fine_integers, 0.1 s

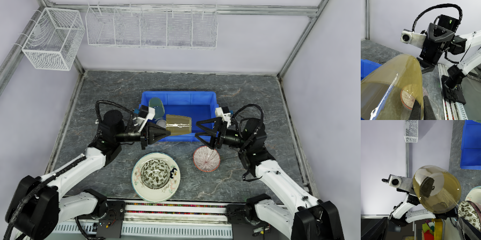R 242 -78 269, 25 97 -3, 1 -3 -100, 87. L 233 39 259, 11 -99 -8, -94 -13 33, 4. Camera -104 -15 930, 50 1 -86, 3 -100 1
24169,-7750,26878,-15905,1885,-2154,8696,23270,3882,25870,14819,-9405,10080,362

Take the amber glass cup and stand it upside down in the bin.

24942,-8352,26917,-15555,1990,-2308,8824,23089,3375,27848,14031,-9682,10964,0
